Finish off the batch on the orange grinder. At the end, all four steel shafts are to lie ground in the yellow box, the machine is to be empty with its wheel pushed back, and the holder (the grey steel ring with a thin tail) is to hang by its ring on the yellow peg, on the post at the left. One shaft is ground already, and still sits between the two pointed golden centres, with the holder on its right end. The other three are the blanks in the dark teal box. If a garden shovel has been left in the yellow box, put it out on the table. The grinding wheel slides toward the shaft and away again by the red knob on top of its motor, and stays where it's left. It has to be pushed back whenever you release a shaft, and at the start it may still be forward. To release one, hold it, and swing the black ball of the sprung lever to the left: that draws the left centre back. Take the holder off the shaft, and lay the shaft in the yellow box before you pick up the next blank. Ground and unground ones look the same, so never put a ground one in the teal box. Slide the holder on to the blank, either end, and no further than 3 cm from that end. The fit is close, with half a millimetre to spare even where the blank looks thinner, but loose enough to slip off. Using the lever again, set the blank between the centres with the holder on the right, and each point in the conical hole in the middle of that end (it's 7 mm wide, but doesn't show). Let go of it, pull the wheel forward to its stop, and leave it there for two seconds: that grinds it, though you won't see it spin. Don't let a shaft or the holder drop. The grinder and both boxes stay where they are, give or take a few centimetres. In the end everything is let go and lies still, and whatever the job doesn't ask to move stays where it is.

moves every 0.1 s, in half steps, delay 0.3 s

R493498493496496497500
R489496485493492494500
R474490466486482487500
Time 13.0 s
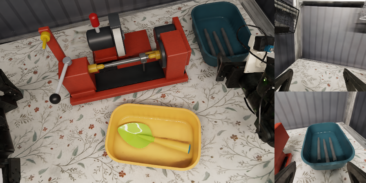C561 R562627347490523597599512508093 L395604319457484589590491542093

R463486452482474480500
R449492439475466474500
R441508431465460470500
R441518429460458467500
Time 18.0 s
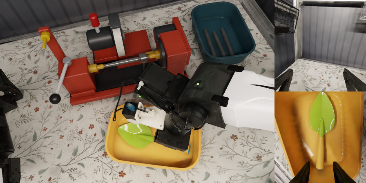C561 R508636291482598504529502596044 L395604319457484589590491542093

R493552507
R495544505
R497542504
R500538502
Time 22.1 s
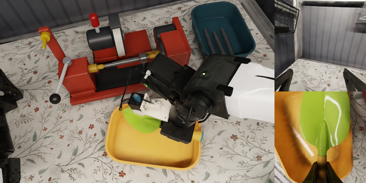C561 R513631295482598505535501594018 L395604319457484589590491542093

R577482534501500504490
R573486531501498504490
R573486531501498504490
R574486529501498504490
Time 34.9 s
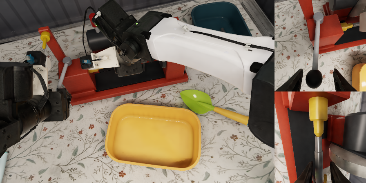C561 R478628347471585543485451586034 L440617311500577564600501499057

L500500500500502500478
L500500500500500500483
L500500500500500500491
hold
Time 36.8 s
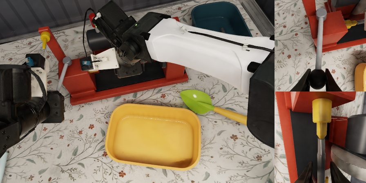C561 R477629346471586542485453587012 L438619311499577563600502500028

R502498502502502500489
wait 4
L496500499500506500500
L490500500500512500500
L477500503500526500500
L468500506500540500500
L461500510500550500500
L460500514500556500500
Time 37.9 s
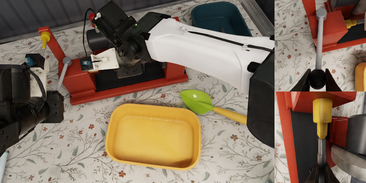C561 R477629346471586542485453587012 L437619311501578563600501496028

L460498518500558500500
L459500522500560500500
L462500525500560498500
L463500529502560498500
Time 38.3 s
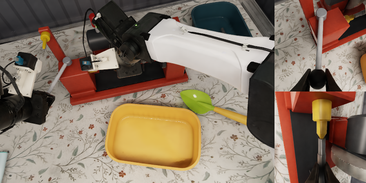C561 R477629346470586542485452587012 L429619313519578560595501469028

R500498498 L470500529502554498500
R498498498 L476500528502548498500
R495498497 L486500520504536499500
R491498496 L495500513505524497500
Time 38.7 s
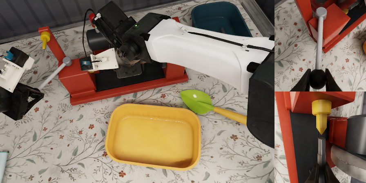C561 R477629346470586542485452587012 L422619317534579552583500445028

R488498498 L498500508503514496500
R484498497 L501500506502510498500
R484498497 L501500506502508498500
R484496497 L501500504502508498500
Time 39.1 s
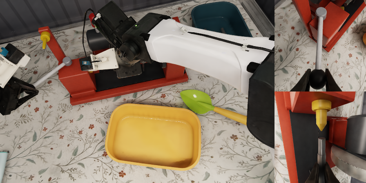C561 R477629346470586542486452587012 L420619318539578549578500438028

R486496497 L501500504502508498500
R488494500 L501500504502506498500
R489490496 L504500503502506498500
R489486494 L504500503
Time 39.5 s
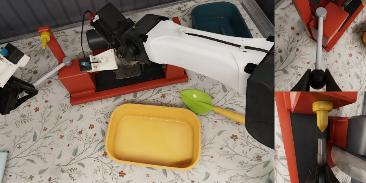C561 R477630346471586543486452587012 L420619319540578548577500437028

R491472486 L504500503
R494458480 L504500501
R496434471502498500490 L504500501
R497410465 L504500501
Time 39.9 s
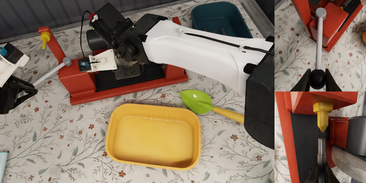C561 R476630345472587541485454587012 L420619319541578548576500435028

R503396458504504503490 L504500501
R509388455501510504490 L504500501
R518402453495524503490
R526424452489534504490
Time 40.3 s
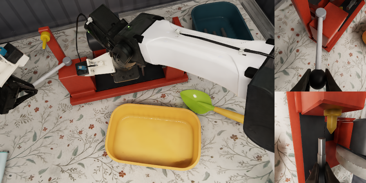C561 R476627340475589539483456588012 L420619319541578548576500435028

R535450448481544502490
R540464445477548501490
R540466445477550503490 L506500499500498500500
R536468446478552506490 L509500496500494500500
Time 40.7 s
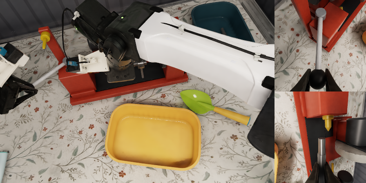C561 R478619333481591536498463593012 L420619319541578548576500435028

R536472446476552507490 L519500488500480500500
R536470444476552509490 L529500479500466500500
R532468443477552514490 L538500473500454500500
R531466439476550516490 L542500474498446500500
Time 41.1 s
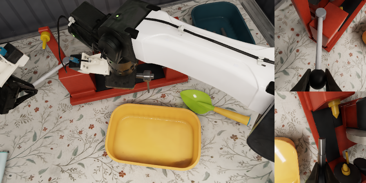C561 R482619327489595530518472594012 L420619319540577549577500436028

R530464435476550520490 L544500476498442500500
R532470431474550519490 L543500480498438500500
R530474433474550519490 L538500485500436498500
R527478436474550519490 L535500489502434498500
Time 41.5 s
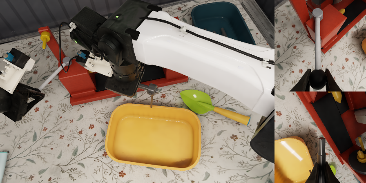C561 R487619320491597522546484587012 L429619313527578557590501456028

R517478448475548521490 L524498493502434498508
R508476459477548524490 L517498495502436498500
R499474473478550528490 L496498497502444500514
R495474483480550529490 L495498495503454495512
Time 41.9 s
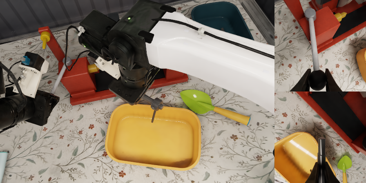C561 R491619313489598515567496574012 L439619311513578561597502477028

R492474488481550531490 L492492490502466492519
R491472494483552531490 L485486485502472492512
R491470496485552534490 L482468470501478494510
R488468498485550536490 L474450456503478496500
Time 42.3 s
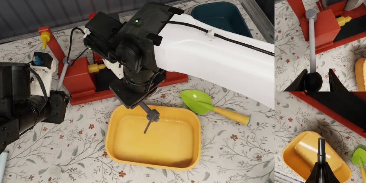C561 R491619310483598511581507558012 L441619312504578563599504489045

R488468500488550536490 L485440444509484496500
R485466501490550537490 L494434442518488493500
R483466503492550539490 L515452446527498489500
R481464504494550540490 L525474450531504486500
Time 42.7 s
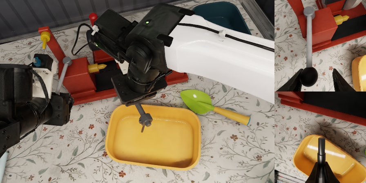C561 R490619310474596511592521532012 L442615307506577564599502488055

R480464506496550542490 L531486459536508485500
R478462510499550543490 L536478473542510482500
R477462512502550541490 L540464482549512479500
R475458513506550542490 L542458486553512478500
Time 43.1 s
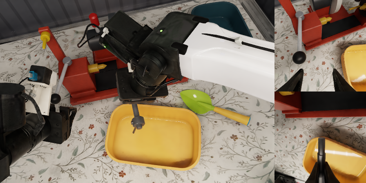C561 R489619310467593515594532511012 L449614298516570569598499478055

R474458515508550540490 L541456488553512478495
R475456513510546539490 L536454493551510478495
R477456514511536535490 L522452500543504480500
R478456516512532531490 L514450503539500481500
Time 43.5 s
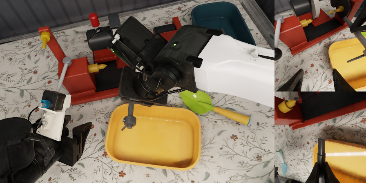C561 R488619310459587526588546485012 L460616292535553577592498460052

R483456515512528529490 L509450504535498481500
R483456513513524525490 L506456501530496482500
R486458509514520523490 L500460502526494483500
R485456511512518523490 L497460504522492484500
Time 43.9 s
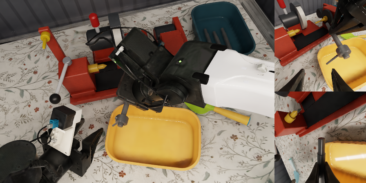C561 R487619311456583534580553473012 L466615290545540580587501451051

R488458510510514520490 L491462506517490485500
R487458512514518521490 L489466504515490485500
R488458510516524524490 L489472502515490485500
R486458509517526526490 L490478500513492484500
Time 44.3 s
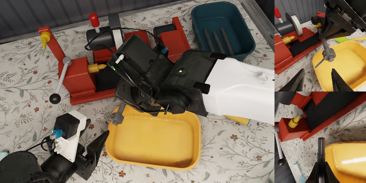C561 R486619312456580540575557467012 L469613289549533581585502447051

R487456512515524526490 L487476503511490486500
R489452516515524526490 L482474509509486487500
R491452514514518521490 L480474508506486489500
R491452513512512519490 L478480508504484489500
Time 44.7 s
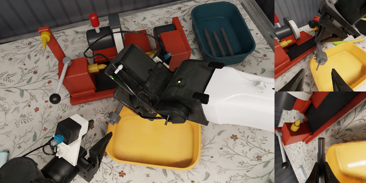C561 R485619311457577546570561462012 L470613288552529580583503445051

R492456509511506515490 L476482509504484489500
R493458507511504515490 L476482509504484489500
R493460507510502512490 L478484508502486490500
R493460505510500512490 L482486509502488492500
